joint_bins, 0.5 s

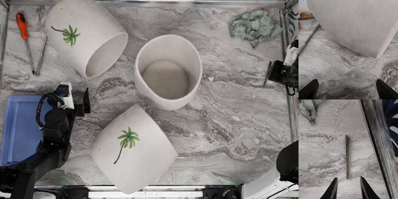R joints -20 119 97 -49 0 -1, 442 -471 69, 27 -11 -96, -34 -94 1, 36. L joints -9 97 20 52 -4 0, 382 262 52, 91 -5 -42, -7 -100 -4, 93. Camera 199 5 902, 17 -2 -98, 0 -100 2

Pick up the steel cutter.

128 128 128 128 129 128 96 128 128 128 128 128 128 255
